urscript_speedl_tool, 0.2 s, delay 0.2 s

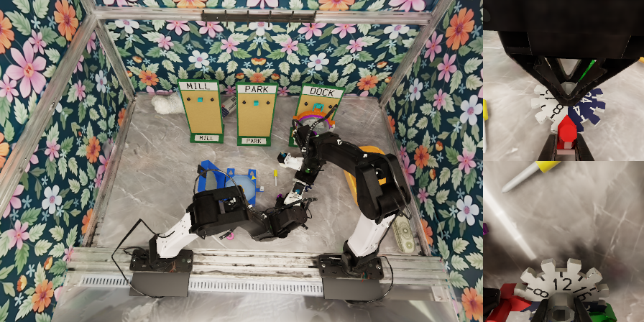R 227 936 473, -2 100 1, 51 0 86, 21. L 198 942 423, 44 32 84, 89 2 -47, 15. Camera 990, 0 86 51, 100 0 0

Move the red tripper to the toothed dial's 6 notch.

speedl(in_tool([-0.001, 0.000, 0.002, 0.00, 0.00, 0.00]), a=5) # right
rq_move(227) # right
speedl(in_tool([-0.003, -0.001, 0.000, 0.00, 0.00, 0.00]), a=5) # left
rq_move(221) # left
